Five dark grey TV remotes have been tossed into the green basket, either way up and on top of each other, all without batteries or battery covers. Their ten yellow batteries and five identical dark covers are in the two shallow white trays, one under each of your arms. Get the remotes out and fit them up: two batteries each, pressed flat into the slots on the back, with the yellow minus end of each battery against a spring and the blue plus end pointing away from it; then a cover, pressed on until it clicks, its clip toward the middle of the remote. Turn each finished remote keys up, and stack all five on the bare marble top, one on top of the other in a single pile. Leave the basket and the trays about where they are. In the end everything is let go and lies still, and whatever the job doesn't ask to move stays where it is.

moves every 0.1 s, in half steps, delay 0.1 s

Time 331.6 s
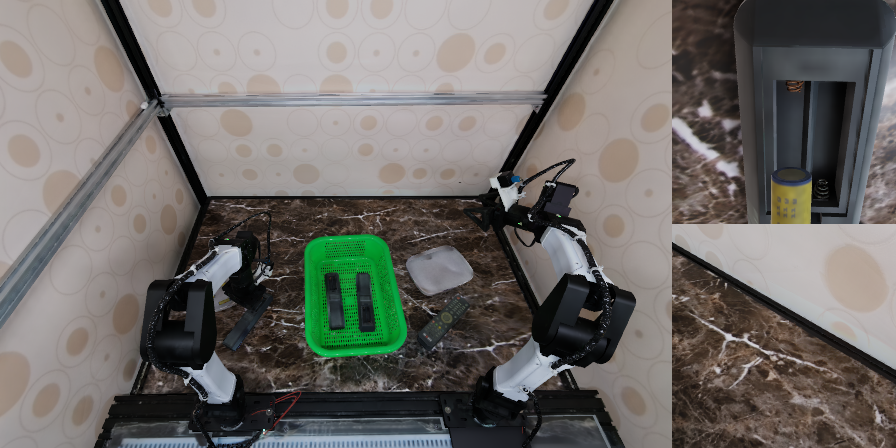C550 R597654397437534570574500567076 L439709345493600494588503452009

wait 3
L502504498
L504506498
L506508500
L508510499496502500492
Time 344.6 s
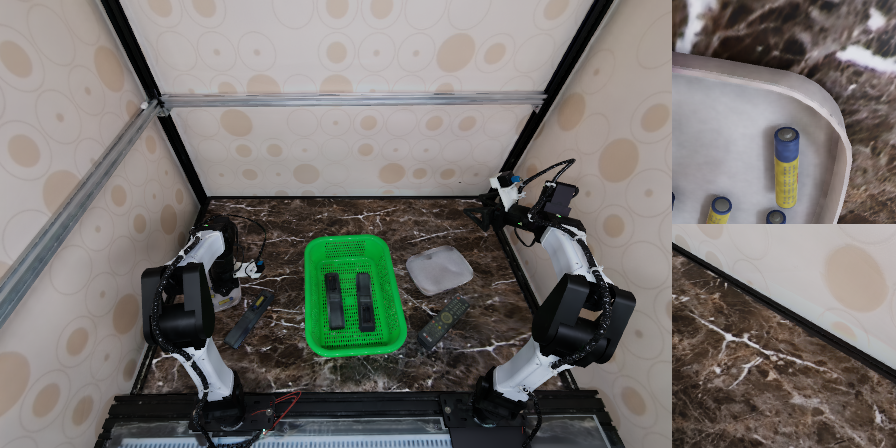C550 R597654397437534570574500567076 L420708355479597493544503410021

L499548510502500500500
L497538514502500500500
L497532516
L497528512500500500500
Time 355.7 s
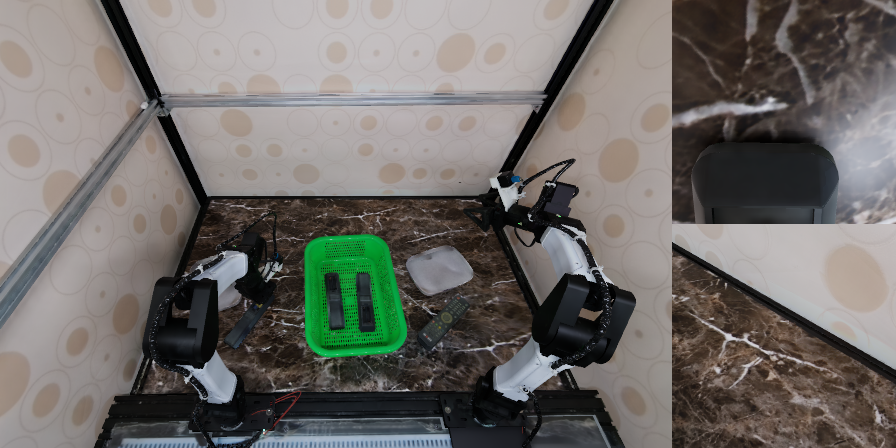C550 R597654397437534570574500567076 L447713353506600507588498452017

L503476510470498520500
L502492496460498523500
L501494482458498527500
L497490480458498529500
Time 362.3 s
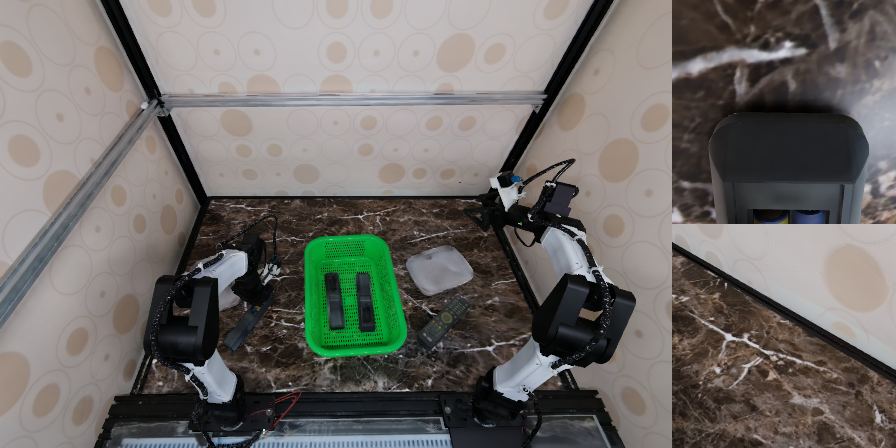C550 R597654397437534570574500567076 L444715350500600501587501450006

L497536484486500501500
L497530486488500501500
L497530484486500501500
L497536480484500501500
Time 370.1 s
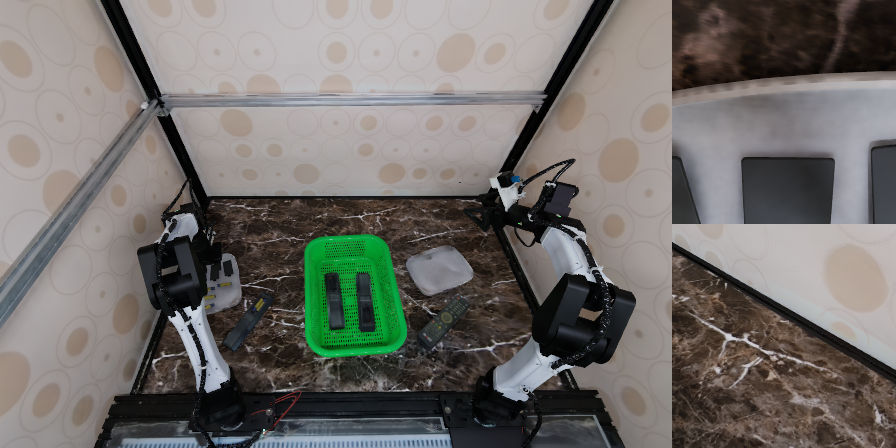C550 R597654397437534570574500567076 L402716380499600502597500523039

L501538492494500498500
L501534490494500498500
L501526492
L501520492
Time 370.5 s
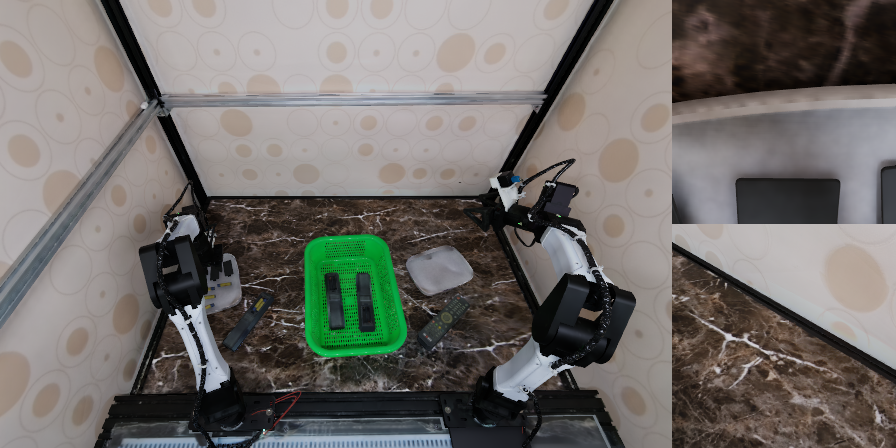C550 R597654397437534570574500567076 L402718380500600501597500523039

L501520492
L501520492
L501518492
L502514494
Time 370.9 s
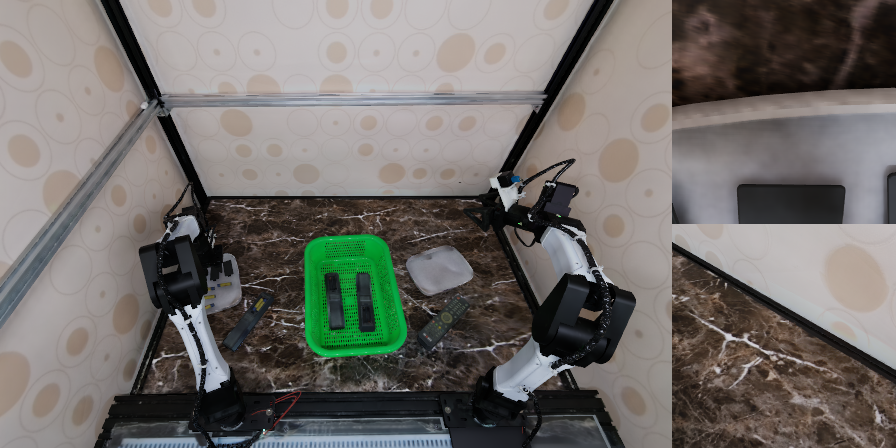C550 R597654397437534570574500567076 L402720379500600500597500523039

L502508496
hold
hold
L500502500500502500482
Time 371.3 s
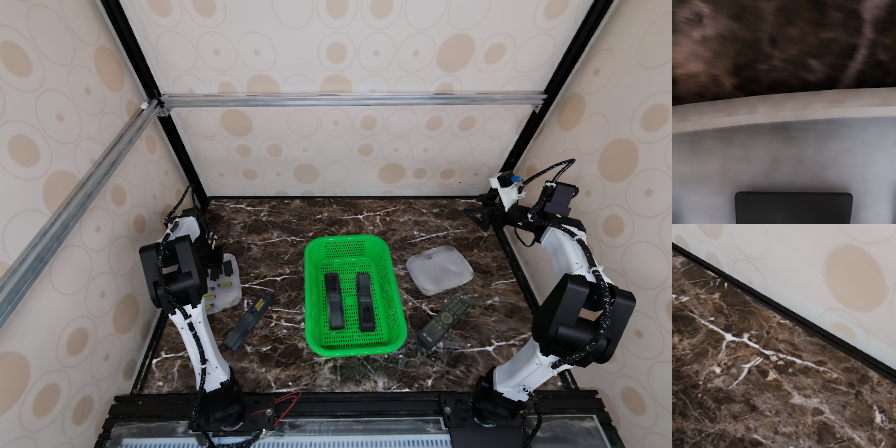C550 R597654397437534570574500567076 L402721379500600500597500523039

L500502500500502500482
L502502498500500500490
L502502498498500498495
L502502498498500498495
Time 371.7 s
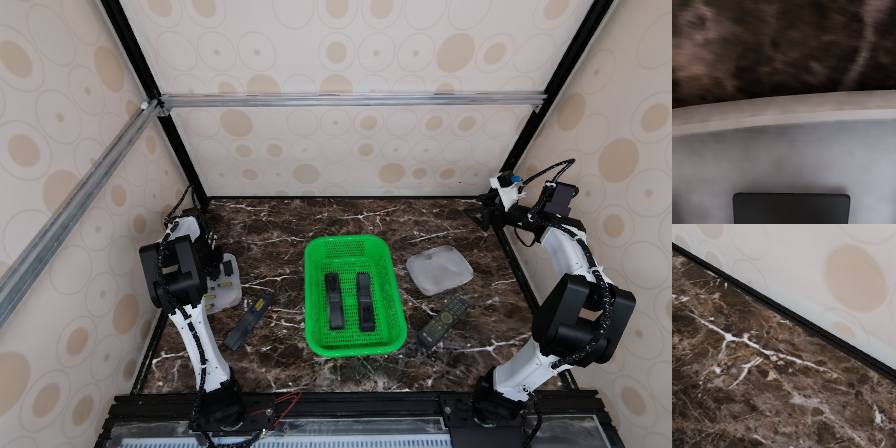C550 R597654397437534570574500567076 L402721379500600500597500523027

L502502498498500500495
L500502498498500500505
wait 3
L502490498
L502478498
L502472498
L500468500
L500454504
L497442508
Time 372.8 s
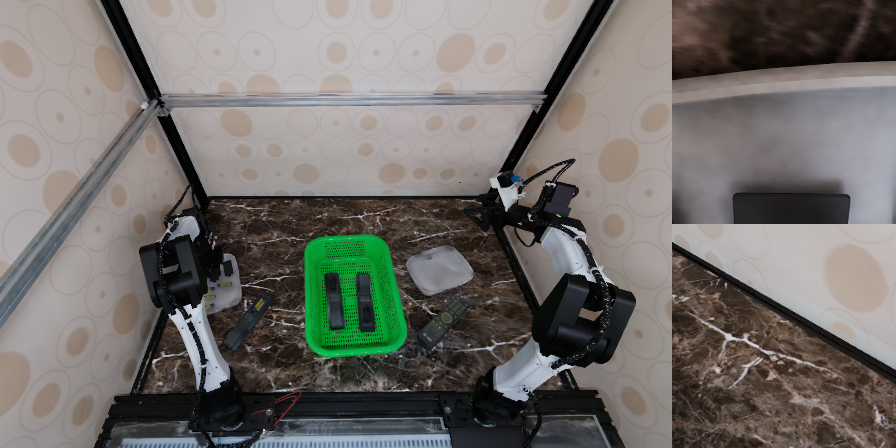C550 R597654397437534570574500567076 L402719377501600497597500523027

L502428506506502502500
L506418502508506503500
L523416492510514503500
L535412483514520503500
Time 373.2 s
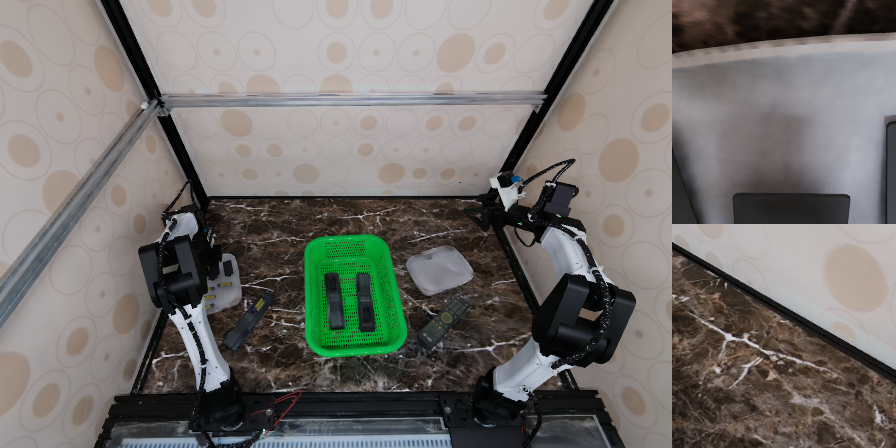C550 R597654397437534570574500567076 L403716376502600494598499522027

L554416472518530503500
L571430463518538503500
L560446476518534505500
L559456482520536503500
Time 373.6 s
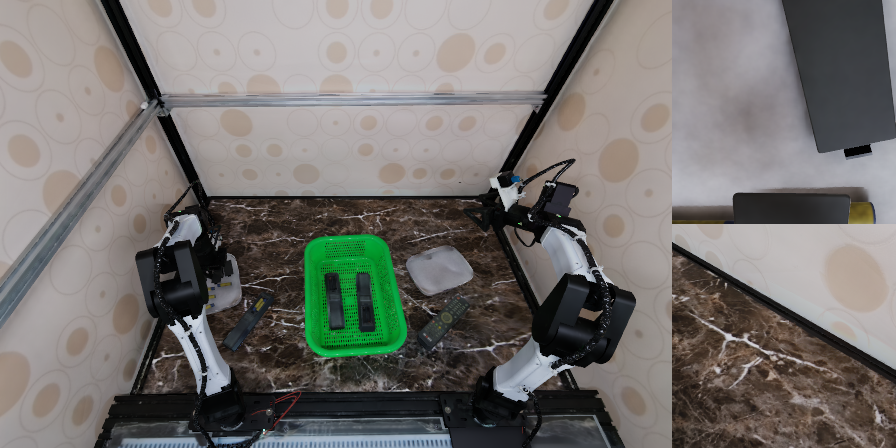C550 R597654397437534570574500567076 L412709368501600495600499507027

L559460484522536504500
L555462482520534503500
L561456482522536502500
L563458485526538502500
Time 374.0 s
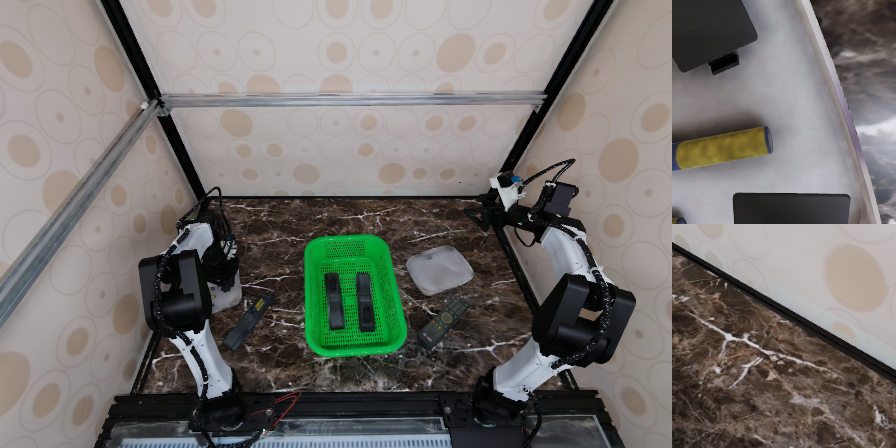C550 R597654397437534570574500567076 L421709362501600497600499491027

L557462484524534502500
L563462483522536500500
L565462485524538500500
L561466482522534498500
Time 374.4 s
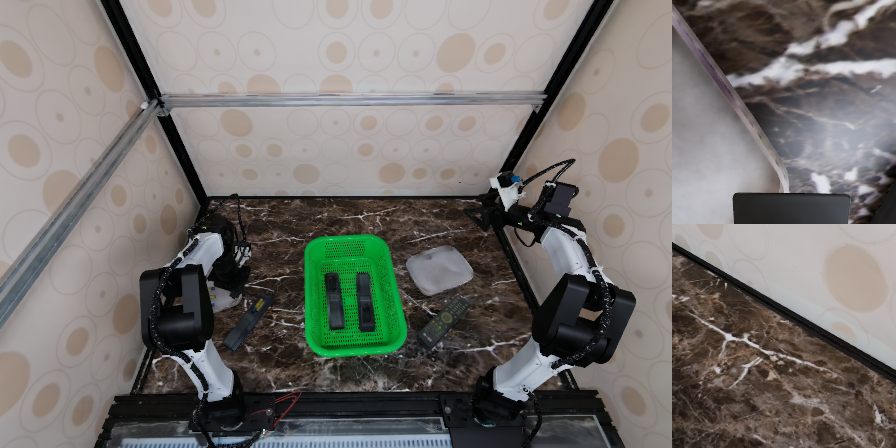C550 R597654397437534570574500567076 L431707355500600501596500473027

L557472484520532497500
L549476494520526497500
L542482495518524497500
L536482499518518497500
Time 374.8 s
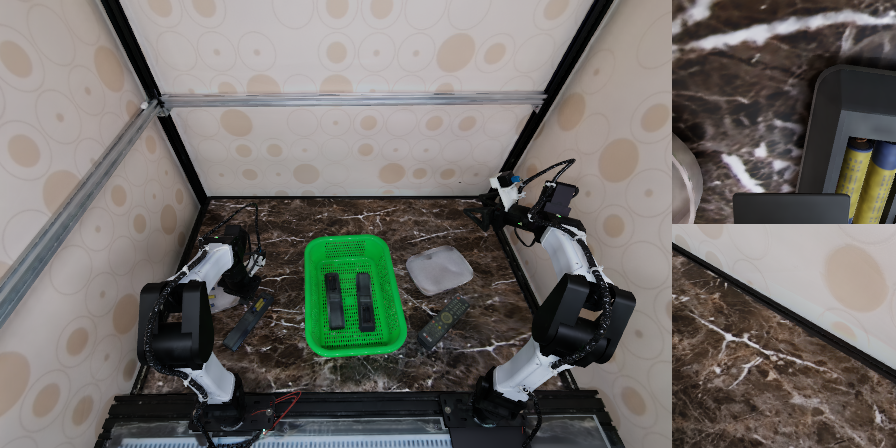C550 R597654397437534570574500567076 L438708350500600503591501459027

L528482504518514497500
L523484510518512497500
L521486512516510497500
L519488511516510497500
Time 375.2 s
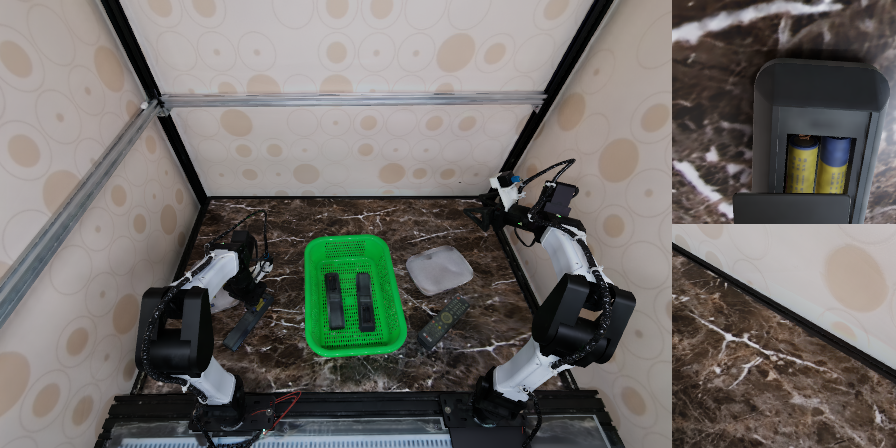C550 R597654397437534570574500567076 L441709348501600504589501454027

L517484511516508495500
L513486513516506495500
L513486517516504495500
L511484517516504495500
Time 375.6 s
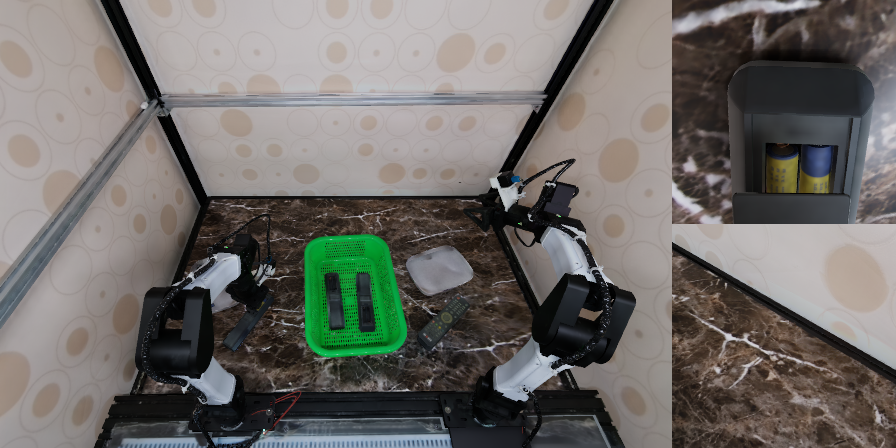C550 R597654397437534570574500567076 L442711348501600504588501452027

L511480519516504497500
L511478517514504497500
L511476517514504497500
L509476515514504497500
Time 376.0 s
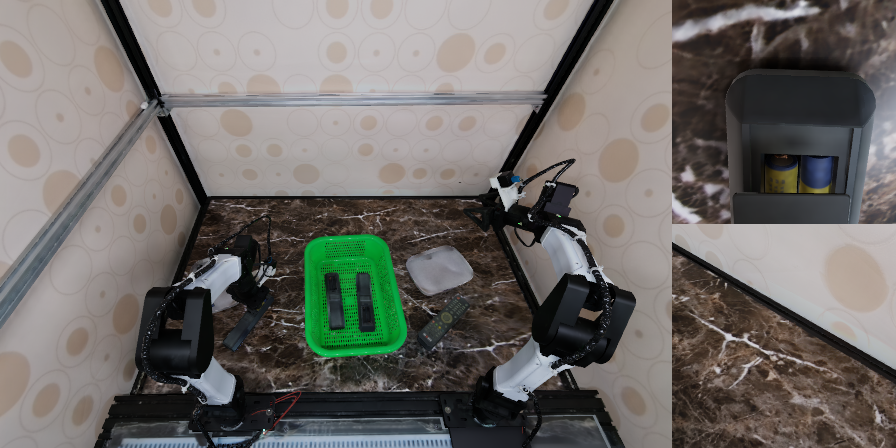C550 R597654397437534570574500567076 L442712348501600505588502452027

L509476515514504497500
L509478513512502497500
L507486509508502497500
L504496504
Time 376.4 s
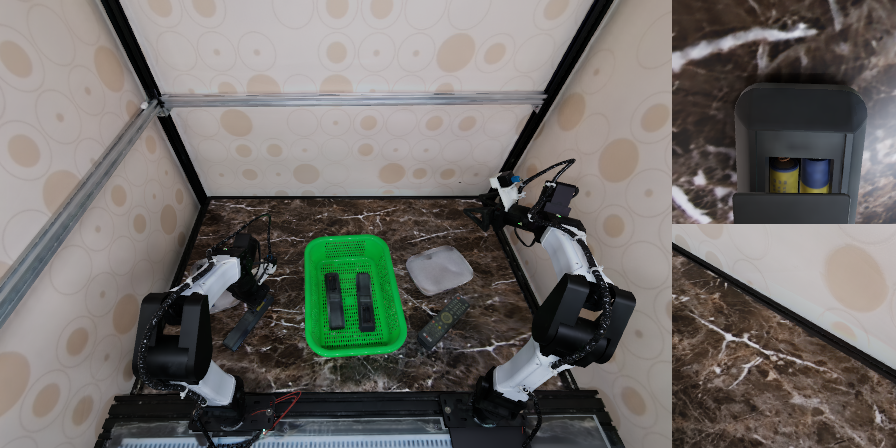C550 R597654397437534570574500567076 L443709350502599511587504451027

hold
hold
hold
hold
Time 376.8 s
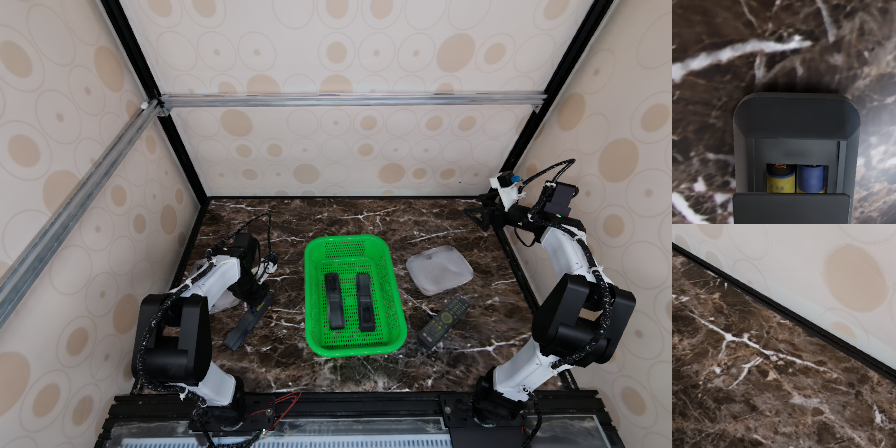C550 R597654397437534570574500567076 L444709350503599511587503451027

L500508498496500500500
L502516496494498500500
L502520498492500501500
L502522498492498501500
L502526496490500501500
L500526498492498501500
L500526500492498501500
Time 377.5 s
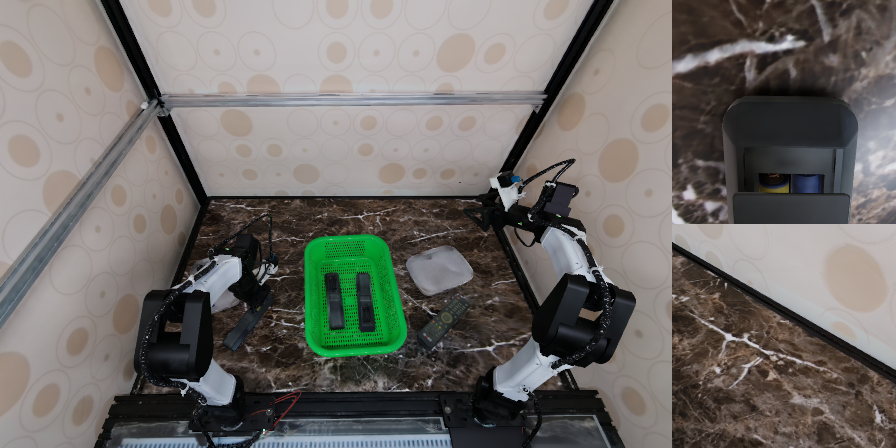C550 R597654397437534570574500567076 L444711350503600509587502450027

L500526498492498501500
L500526498492498501500
L500522498492498501500
L500520496492498501500
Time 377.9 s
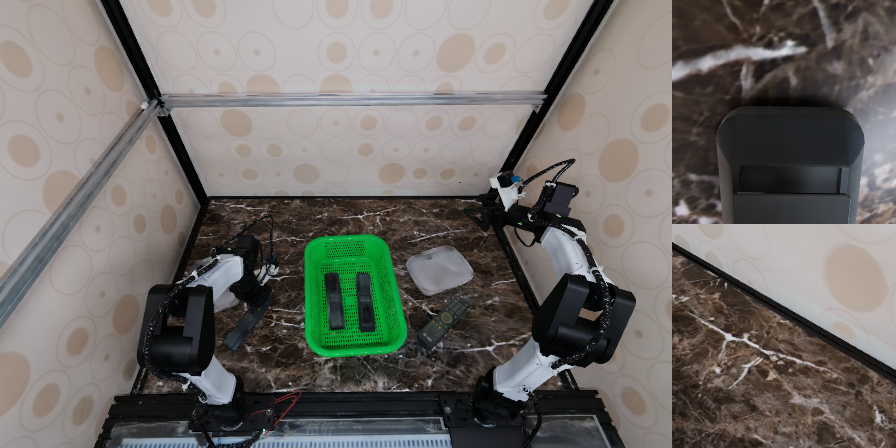C550 R597654397437534570574500567076 L444714350503600507587501450027

L500516496494498502500
L500512498
L500512498
L498512496
L500512496
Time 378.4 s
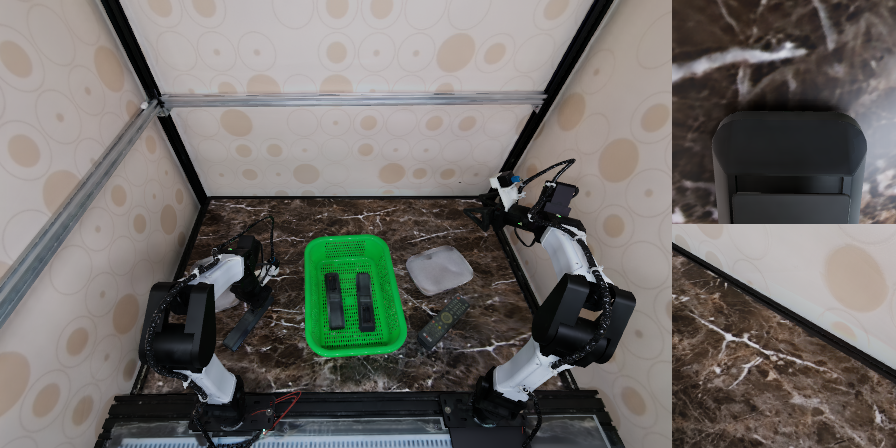C550 R597654397437534570574500567076 L444714350503600506587501450027

L500510498
L498506498
L498504498
hold
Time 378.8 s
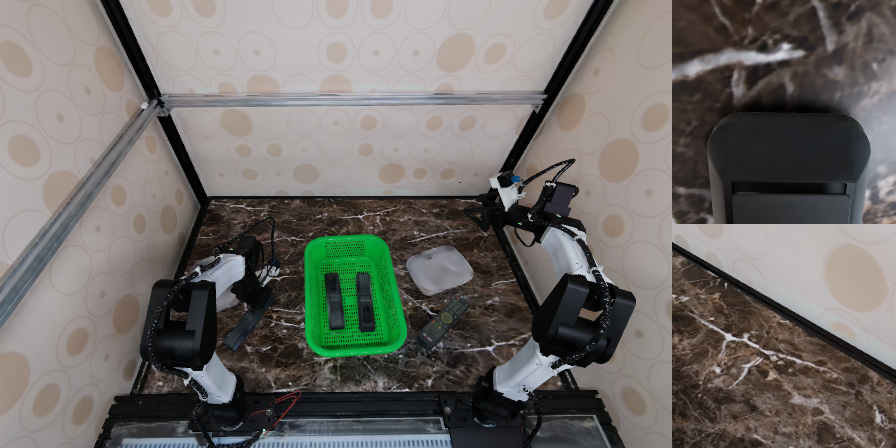C550 R597654397437534570574500567076 L444715350502600505587500451027

hold
hold
hold
hold
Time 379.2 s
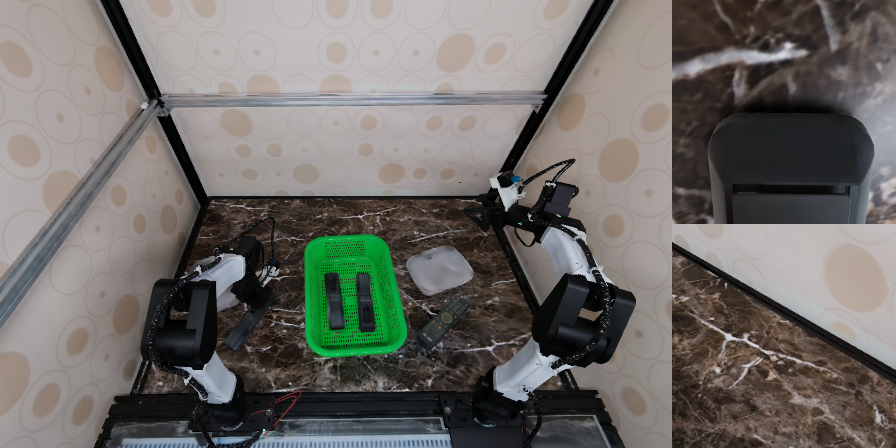C550 R597654397437534570574500567076 L444716350502600505587500451027

hold
hold
hold
L500498498500500500514
L500498498500500500510
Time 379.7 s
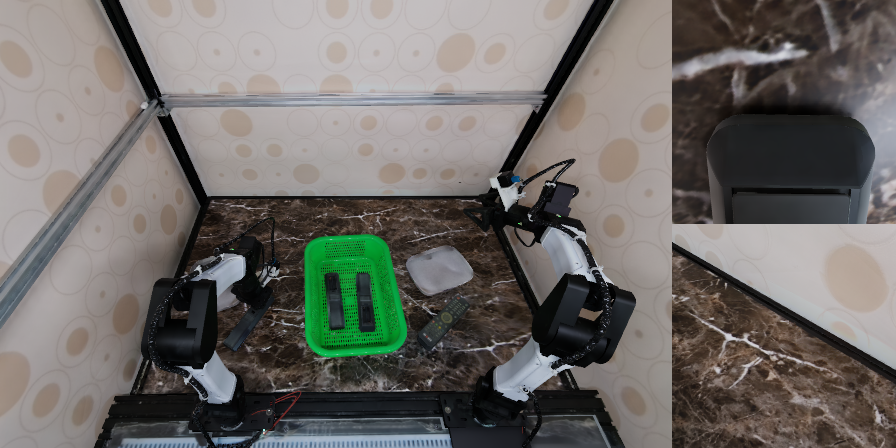C550 R597654397437534570574500567076 L444716350502600504587501451031

L500498498500500498506
hold
hold
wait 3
L502488500
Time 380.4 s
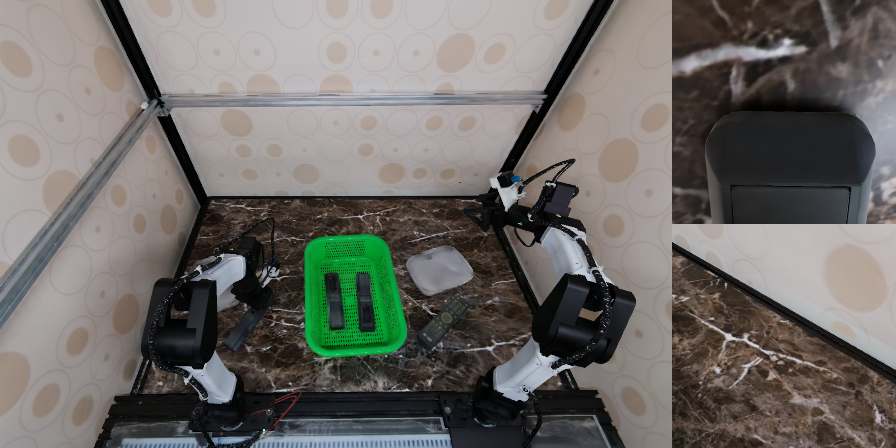C550 R597654397437534570574500567076 L444716349502600504587500451038

L502478502
L500462502504502502500
L498448504506502506500
L497452512510502507500
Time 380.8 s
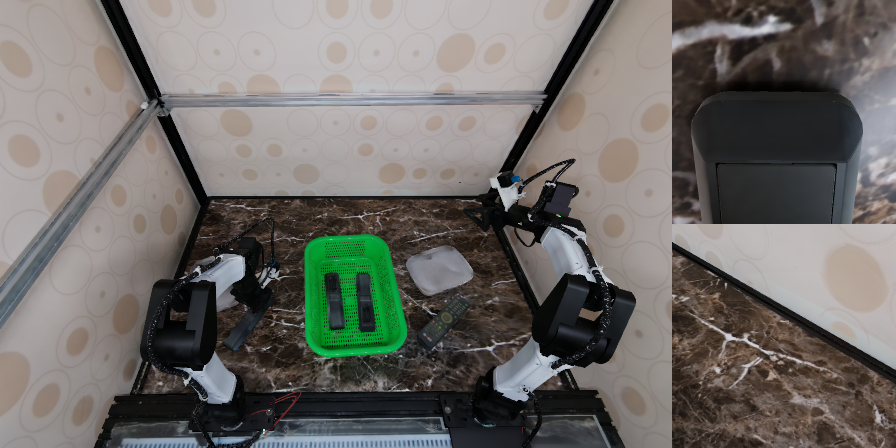C550 R597654397437534570574500567076 L444714347502600502587499451038

L497466514508502507500
L495488510504502504500
L495498512500500504500
L495506514500500504471
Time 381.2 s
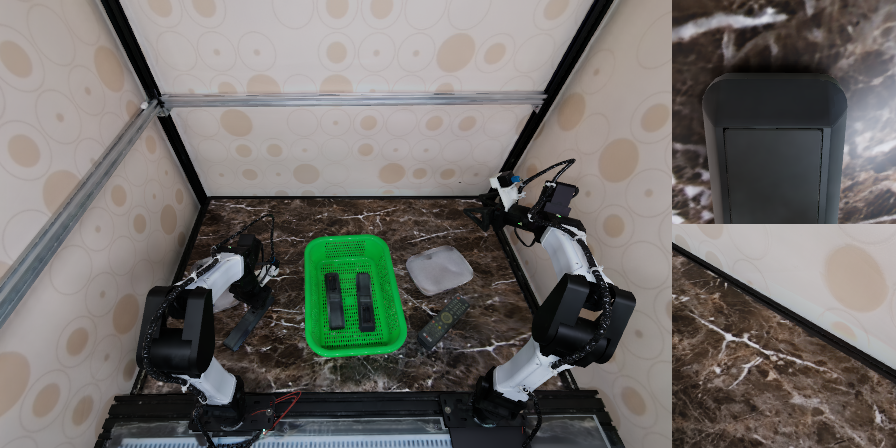C550 R597654397437534570574500567076 L444711347502600504587500450038

L495512514498500506471
L495518516496500506485
L495518516
L497516520500500504500
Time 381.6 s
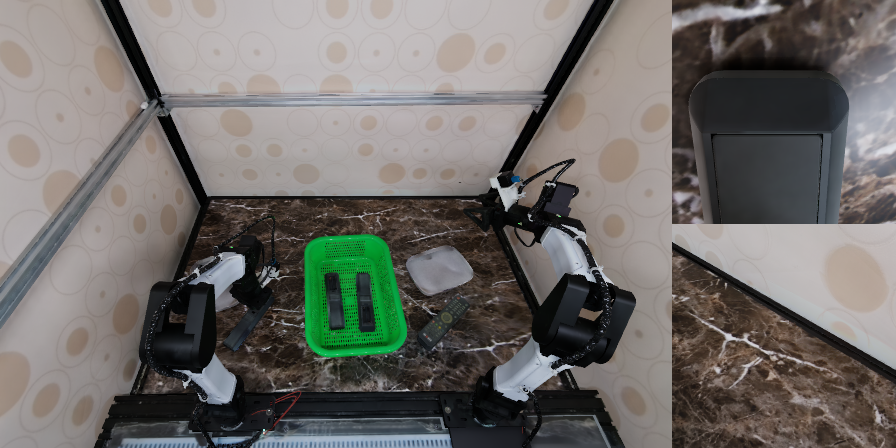C550 R597654397437534570574500567076 L444714346501600499587498450008

L496512522
L496510522
L497506520502500504500
L495510514500500504500
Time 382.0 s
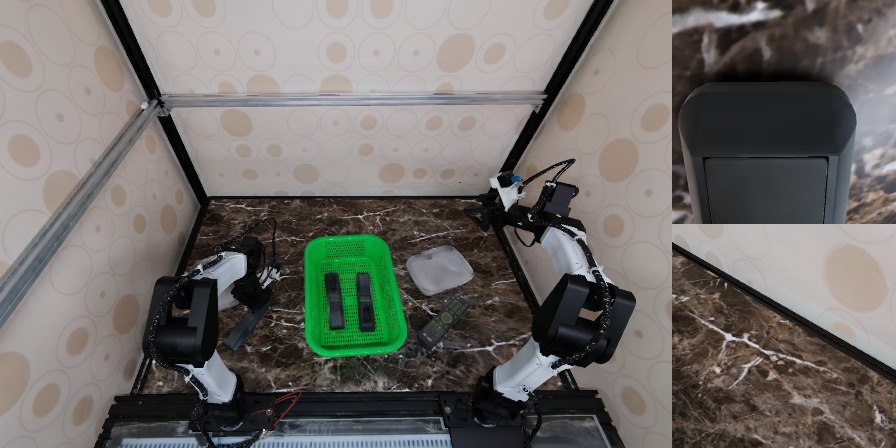C550 R597654397437534570574500567076 L444715347501600498587498450008

L495516510496500504500
L496520506494500504500
L496520506496500504500
L494524502494500504500
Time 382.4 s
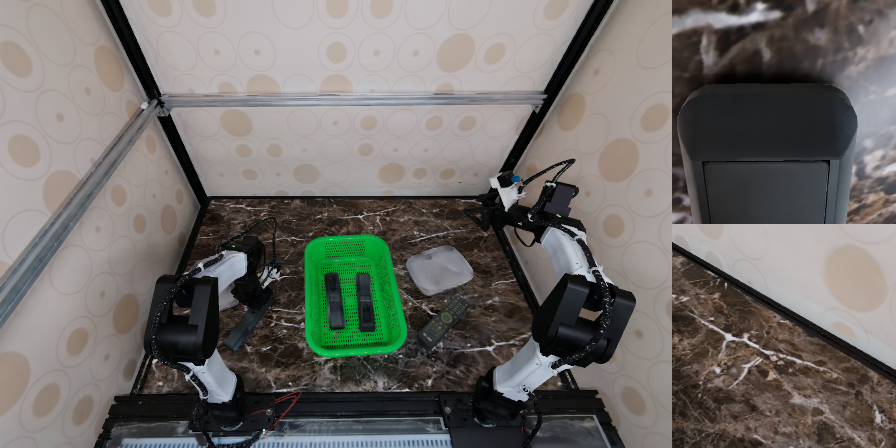C550 R597654397437534570574500567076 L444716347501600497587497451008

L494528498492500505500
L494534494490500505500
L494536494490500505500
L494536494490500505500
L494536494492500505500
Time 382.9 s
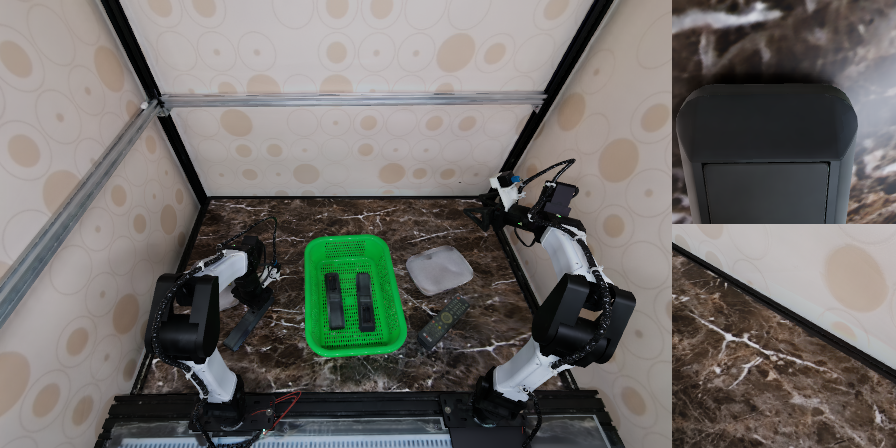C550 R597654397437534570574500567076 L444716347501600496587497451008

L494536494492500505500
L494536494492500505500
L495536492492500505500
L494536494492500505500
L494536494492500505500
L494536494492500505500
L496522494496500504500
L496506496498500504500
L498492498502500504500
L500480498504500504500
L500466498
L498454500
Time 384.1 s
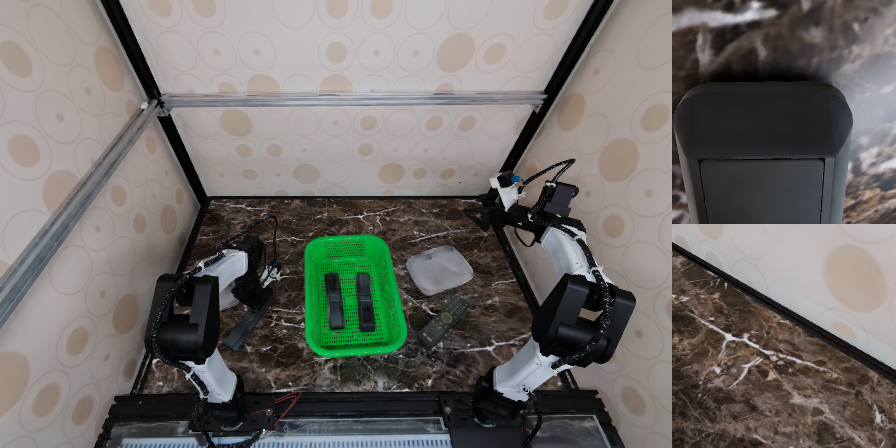C550 R597654397437534570574500567076 L445714346501600496587497450008

L494462502506500504540
L492472505508500503540
L486484503514500503540
L482490501516500503530
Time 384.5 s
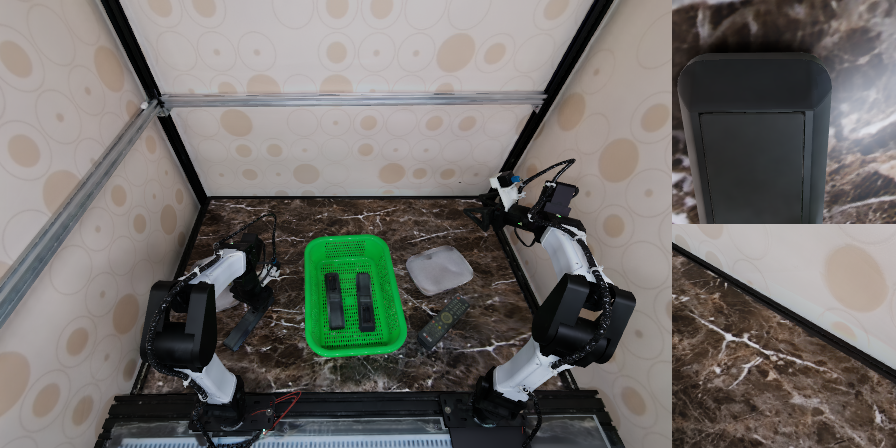C550 R597654397437534570574500567076 L445711346501600498587498450056

L482496499516500503521
L481494507518500503506
L487506513514502503500
L489516515510502505500
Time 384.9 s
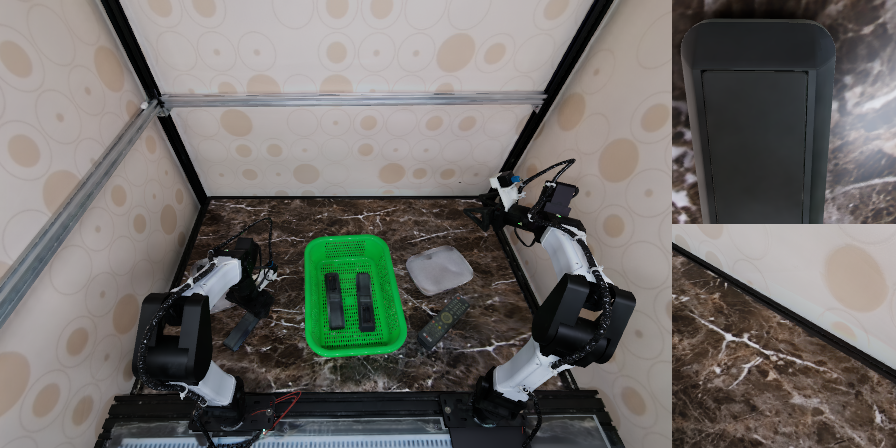C550 R597654397437534570574500567076 L443711343501600502587500451076

L491528517506502504500
L491534517502502504500
L491538515
L491534513
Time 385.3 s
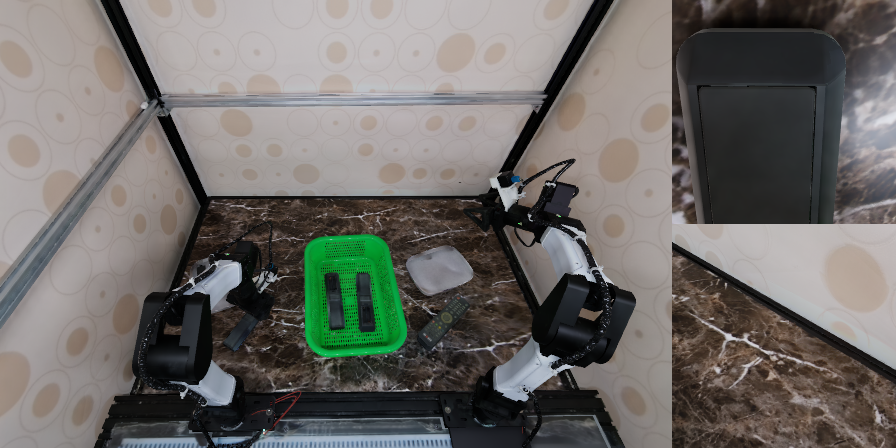C550 R597654397437534570574500567076 L443715344501600502587500450076

L491528513500502504500
L491524513
L491524513498502504500
L491522511
